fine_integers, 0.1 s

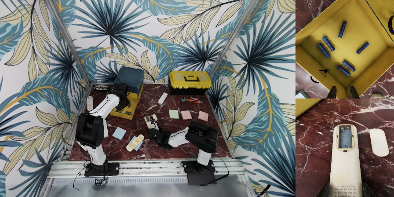R 262 -15 15, 75 25 -61, 33 -95 2, 43. L 394 204 130, 35 3 -94, 55 -82 18, 19. Camera -113 76 901, 60 -6 -80, -3 -100 5
26224,-1461,1538,-26648,-4576,-13196,4343,39430,20362,13023,28733,9236,5265,1863

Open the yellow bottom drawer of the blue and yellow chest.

26306,-1354,1698,-26659,-4507,-13207,0,38754,20458,11191,26764,16314,3177,1760
